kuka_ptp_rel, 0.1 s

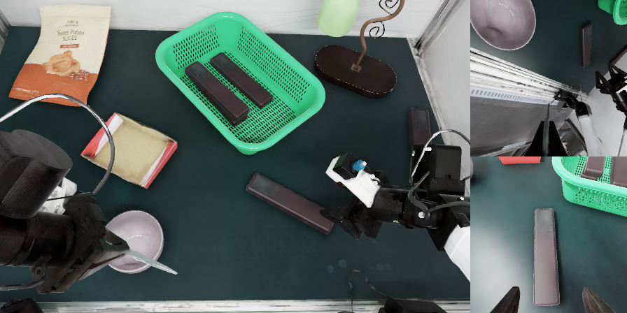R joints -5 60 33 -37 -39 -53, 231 -218 108, 38 59 -71, 84 -54 1, 63. L joints -45 54 70 -78 17 -85, 105 134 255, 11 -52 -85, 56 -67 49, 4. Camera -7 6 728, 47 -5 -88, -1 -100 5

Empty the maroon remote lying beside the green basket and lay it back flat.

R: PTP_REL {A1 -0.19, A2 0.08, A3 0.03, A4 -0.14, A5 -0.08, A6 -0.24}
R: GRIP(63.0)
L: PTP_REL {A1 -0.69, A2 -0.64, A3 0.05, A4 -0.25, A5 -0.69, A6 -0.32}
L: GRIP(0.0)
